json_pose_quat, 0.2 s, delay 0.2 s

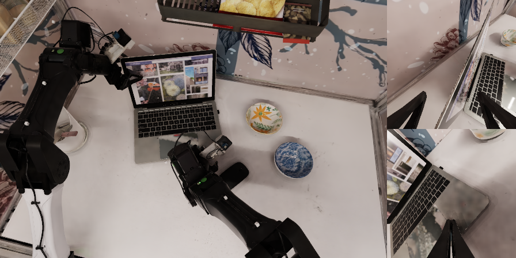R 425 28 31, 76 0 -64, -39 -80 -46, 0. L 600 298 161, 56 -52 -65, -69 -72 -1, 87. Camera 148 0 758, 42 9 -90, 21 -98 0
{"right": {"position": [0.425, 0.028, 0.031], "rotation": [0.133, -0.860, 0.289, -0.400], "gripper": 0.000}, "left": {"position": [0.600, 0.298, 0.161], "rotation": [0.151, 0.841, -0.341, 0.392], "gripper": 0.087}}

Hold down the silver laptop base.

{"right": {"position": [0.423, 0.024, 0.019], "rotation": [0.121, -0.862, 0.288, -0.398]}, "left": {"position": [0.601, 0.283, 0.153], "rotation": [0.166, 0.841, -0.349, 0.379]}}
